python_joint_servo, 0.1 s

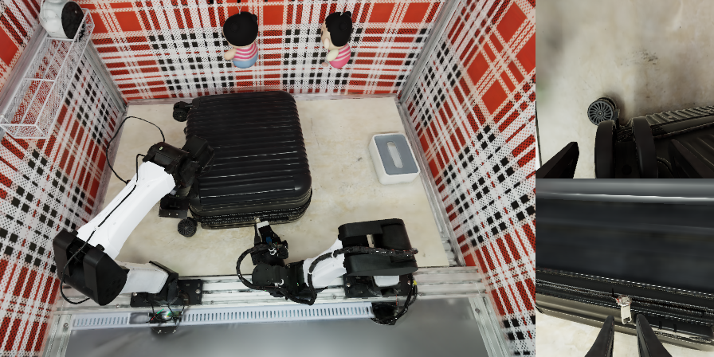R joints 92 104 33 44 74 25, 151 30 109, 95 27 -15, 28 -96 2, 22. L joints -28 76 70 -85 -22 -119, 210 264 187, 16 35 -92, 99 -4 15, 76. Camera -166 17 930, 50 -1 -86, -4 -100 -1
right.servo_j([1.610, 1.824, 0.571, 0.765, 1.285, 0.437])
right.gripper.move(0.022)
left.servo_j([-0.494, 1.335, 1.230, -1.492, -0.391, -2.069])
left.gripper.move(0.076)

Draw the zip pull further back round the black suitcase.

right.gripper.move(0.023)
left.gripper.move(0.074)
